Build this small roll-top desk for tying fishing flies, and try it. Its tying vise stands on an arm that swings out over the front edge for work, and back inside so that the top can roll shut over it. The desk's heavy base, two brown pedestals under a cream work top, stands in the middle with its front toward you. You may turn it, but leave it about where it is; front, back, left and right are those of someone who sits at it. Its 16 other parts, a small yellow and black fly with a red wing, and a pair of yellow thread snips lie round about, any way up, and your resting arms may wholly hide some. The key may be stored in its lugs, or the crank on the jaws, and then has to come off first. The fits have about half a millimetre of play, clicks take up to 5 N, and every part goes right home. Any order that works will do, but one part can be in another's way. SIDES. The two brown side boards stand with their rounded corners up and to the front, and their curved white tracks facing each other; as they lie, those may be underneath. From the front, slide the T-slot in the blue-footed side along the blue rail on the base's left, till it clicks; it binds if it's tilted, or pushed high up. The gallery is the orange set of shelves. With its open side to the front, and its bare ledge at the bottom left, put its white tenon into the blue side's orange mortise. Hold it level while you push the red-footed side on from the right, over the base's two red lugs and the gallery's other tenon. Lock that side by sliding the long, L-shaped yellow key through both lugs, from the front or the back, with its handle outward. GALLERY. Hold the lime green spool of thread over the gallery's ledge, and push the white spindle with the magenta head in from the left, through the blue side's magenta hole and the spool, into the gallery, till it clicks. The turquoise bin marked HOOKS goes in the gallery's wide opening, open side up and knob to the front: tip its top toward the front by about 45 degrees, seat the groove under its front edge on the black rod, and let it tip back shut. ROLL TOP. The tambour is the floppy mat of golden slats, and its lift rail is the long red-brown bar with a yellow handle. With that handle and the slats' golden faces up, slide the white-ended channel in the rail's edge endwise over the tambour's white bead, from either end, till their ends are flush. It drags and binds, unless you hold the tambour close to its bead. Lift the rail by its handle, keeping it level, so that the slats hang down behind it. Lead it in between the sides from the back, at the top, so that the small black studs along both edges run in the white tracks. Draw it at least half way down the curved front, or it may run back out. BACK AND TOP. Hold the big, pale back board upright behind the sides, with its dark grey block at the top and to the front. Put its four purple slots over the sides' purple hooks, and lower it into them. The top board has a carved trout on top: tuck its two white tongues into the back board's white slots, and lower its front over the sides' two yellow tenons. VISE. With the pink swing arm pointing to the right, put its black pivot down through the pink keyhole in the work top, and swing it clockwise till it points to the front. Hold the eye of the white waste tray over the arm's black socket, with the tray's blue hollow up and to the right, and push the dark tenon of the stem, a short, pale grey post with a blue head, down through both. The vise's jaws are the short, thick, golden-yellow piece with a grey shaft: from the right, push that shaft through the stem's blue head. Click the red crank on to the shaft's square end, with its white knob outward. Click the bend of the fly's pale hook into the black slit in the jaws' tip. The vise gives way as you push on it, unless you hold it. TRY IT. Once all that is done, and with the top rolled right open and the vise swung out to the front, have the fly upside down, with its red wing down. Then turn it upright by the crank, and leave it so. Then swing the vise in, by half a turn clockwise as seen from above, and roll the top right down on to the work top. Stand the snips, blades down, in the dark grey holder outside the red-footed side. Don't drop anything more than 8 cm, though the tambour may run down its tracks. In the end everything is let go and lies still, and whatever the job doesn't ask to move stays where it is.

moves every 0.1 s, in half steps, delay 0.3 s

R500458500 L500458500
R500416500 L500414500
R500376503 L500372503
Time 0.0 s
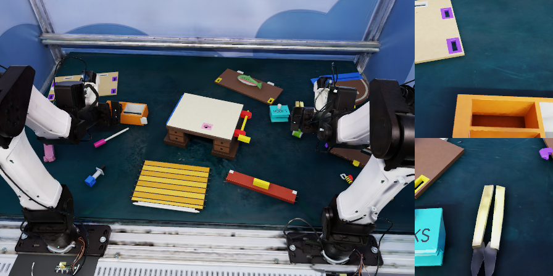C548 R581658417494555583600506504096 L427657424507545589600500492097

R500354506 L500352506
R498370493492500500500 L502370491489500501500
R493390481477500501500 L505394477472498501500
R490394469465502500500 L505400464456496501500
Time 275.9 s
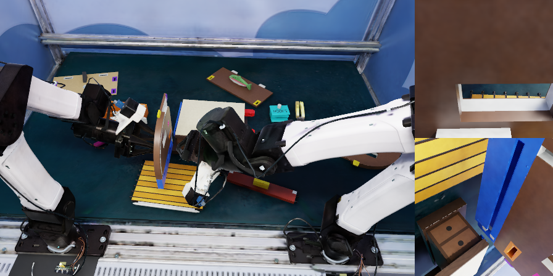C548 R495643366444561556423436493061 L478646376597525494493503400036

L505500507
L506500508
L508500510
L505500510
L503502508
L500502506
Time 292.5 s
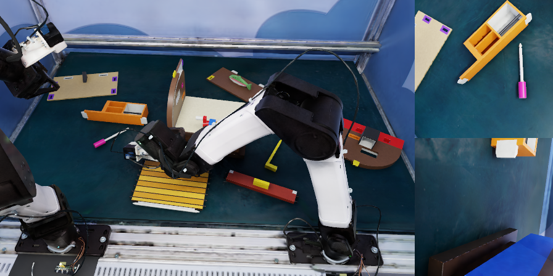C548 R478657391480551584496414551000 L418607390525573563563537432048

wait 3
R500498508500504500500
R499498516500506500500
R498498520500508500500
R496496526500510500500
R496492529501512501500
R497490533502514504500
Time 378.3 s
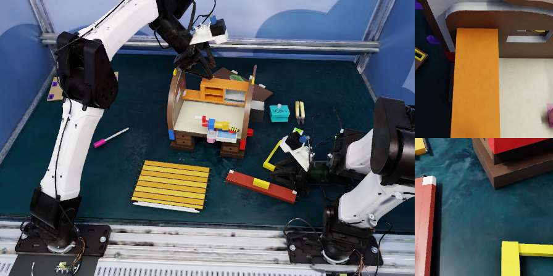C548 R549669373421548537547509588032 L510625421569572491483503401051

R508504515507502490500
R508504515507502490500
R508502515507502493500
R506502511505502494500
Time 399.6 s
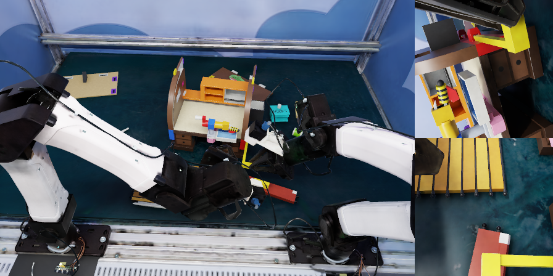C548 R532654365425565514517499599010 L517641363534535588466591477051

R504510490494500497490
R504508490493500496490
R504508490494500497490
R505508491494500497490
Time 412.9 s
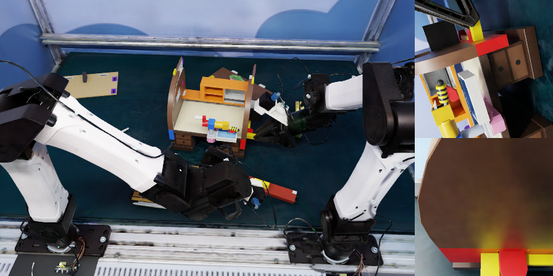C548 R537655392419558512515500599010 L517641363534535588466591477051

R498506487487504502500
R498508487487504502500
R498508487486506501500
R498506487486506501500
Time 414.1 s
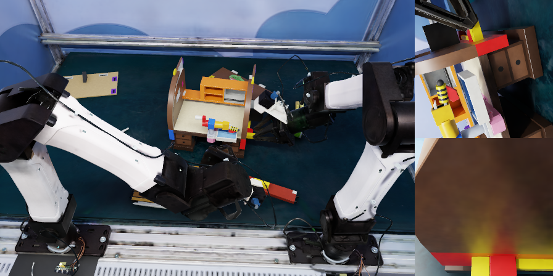C548 R537654393419557514515497599023 L517641363534535588466591477051

R530488484493500499521 L483444495497500503484
R543478477491500498511 L474416493496498502491
R537478474490500499500 L478418494
R538480470486500495500 L464428508490496502500
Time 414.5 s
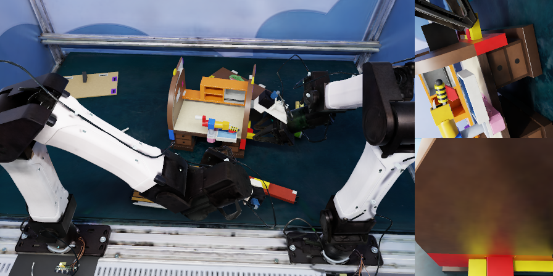C548 R537654394419557515515496599037 L517640363533536588464590477040

R544484469480502493500 L449446524486494512500
R555484475478506488500 L438446533482492516500
R545492471478504488500 L449454527485494511500
R540506471474506482500 L443472530479494511500
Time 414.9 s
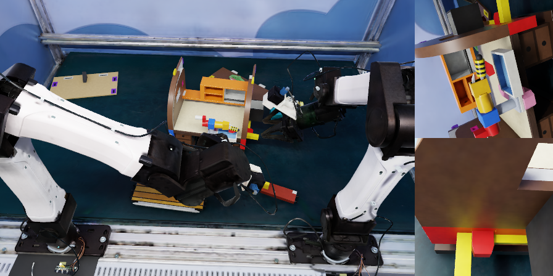C548 R543651395421558518516492598043 L514628363532537587466590474036

R540516477470510476500 L435492536475494513500
R547518486470514470500 L425496548470492516500
R542518484470514476500 L444492533476494511500
R543524482469516475500 L447498525476498508500
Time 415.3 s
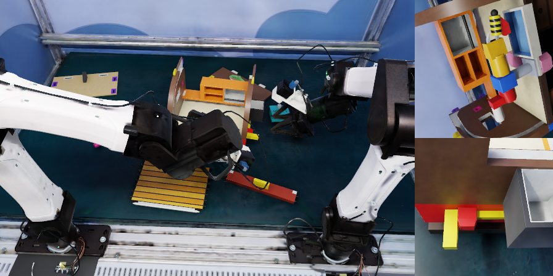C548 R549648397424562520519493598043 L506622370524545586462586465036

R544530484465518473500 L445510525474498508500
R548530489465520471500 L431520535468496509500
R540528485468516476500 L442514526475498507500
R543532482466516475500 L444520517473500503500
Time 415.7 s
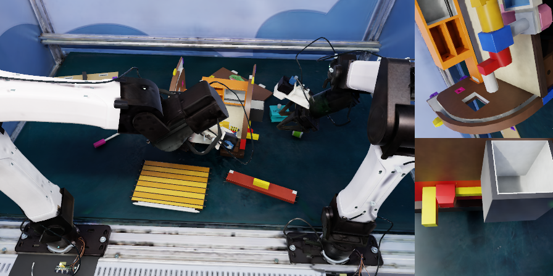C548 R554648400433571522524492597043 L497622378516556581461579453036

R546534482465518473500 L444526514470500503500
R550534489463520469500 L430534521466498502500
R542530481466518475500 L444532511473500503500
R543530479466518475500 L445538501472502501500
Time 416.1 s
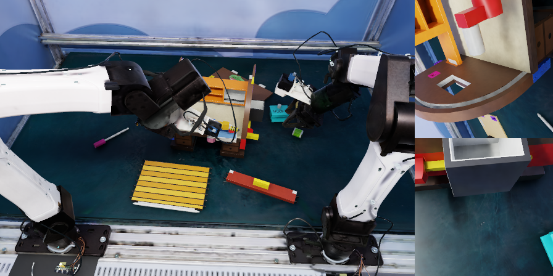C548 R559650403443579524530493595043 L487625385509566575464572441036

R544532478465518473500 L442540499469500499500
R549532482465520471500 L429544504466496496500
R547530481466518472500 L421544501464494492500
R543528477466516472500 L426544492463496488500
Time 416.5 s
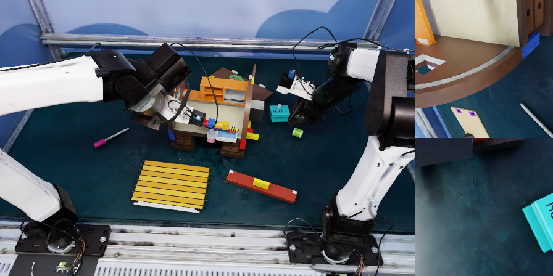C548 R566652408456586524538494592043 L475630390505576565468562429036

R535526473468514476500 L437540486464500486500
R532526470468512479500 L440538480462500482500
R530526467469510480500 L438538476462498476500
R524522465471508484500 L450532471468500479500
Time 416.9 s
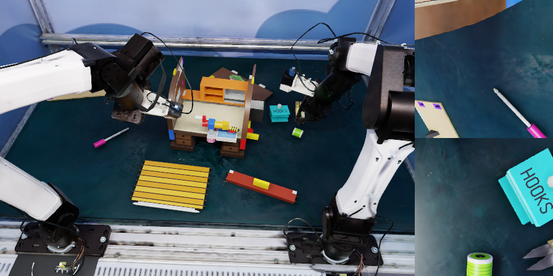C548 R571653411466591523545494589043 L462635394501584554479553418036

R516520461474506490500 L451526464469498475500
R511518458475504491500 L451524461467496468500
R508518459476502494500 L443520456468492461500
R506518460476502494500 L444516452469490456500
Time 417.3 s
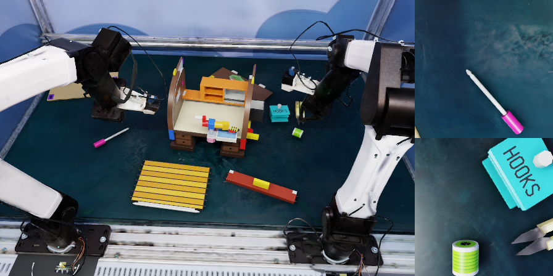C548 R574654412474594522548493587043 L449640395504591541491541409036

R506516460477502495500 L459508447473492452500
R504514463479500497500 L469500448476492449500
R503510467483500498500 L478494447482490446500
R500506476487500499500 L483490450486490444500
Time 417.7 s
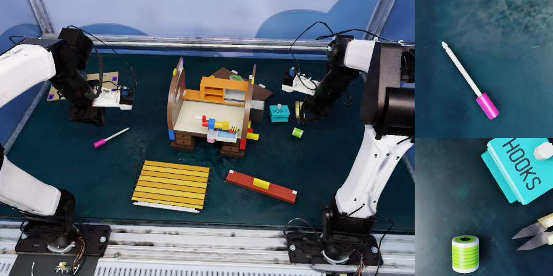C548 R575655412476595520549494587043 L436642393514594531510529405036

R499504483492500500500 L489486455491488441500
R498502490 L495486461494488441500
L500486467500486441500
L503486473505484440500
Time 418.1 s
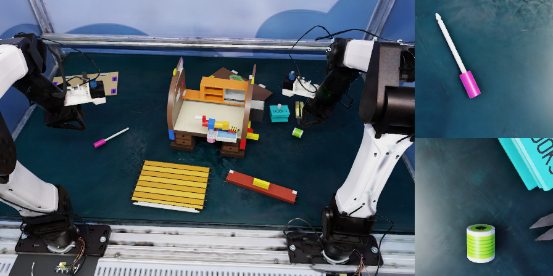C548 R575656408477596513550500587043 L424641388532590529531519407036

L505490480510482441500
L506498484513480441500
L510514492517478443500
L510526501523476445500
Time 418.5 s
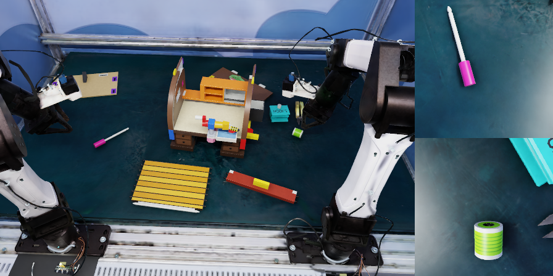C548 R575657407477597511550502587043 L418640385544583535546512412036

L515544513524480452500
L514550526525482463500
L514544529525486472500
L511534529522490479500
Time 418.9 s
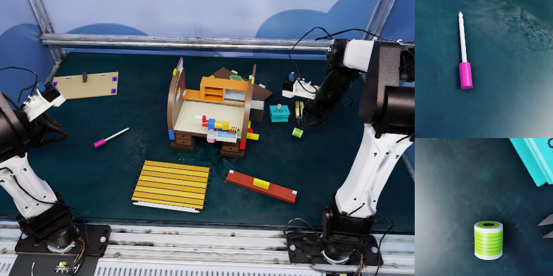C548 R575657407477597511550502587043 L415646383556569546561503421036

L511526526519492485500
L512520522515494487500
L516512515511496485500
L518508510509498484500
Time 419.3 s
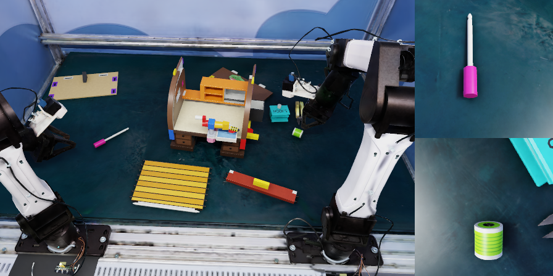C548 R575657407477597511550502587043 L415655386558560554566503425036

L522506509508500485500
L526508504506500484500
L526504502505502486500
L527504500503502484500
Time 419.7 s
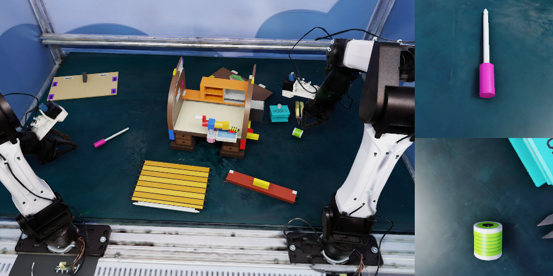C548 R575657407477597512550501587043 L414659389556558558569506428036

L528506501503502484500
L530508500503502484500
L528502499503502484500
L527496497503502484500
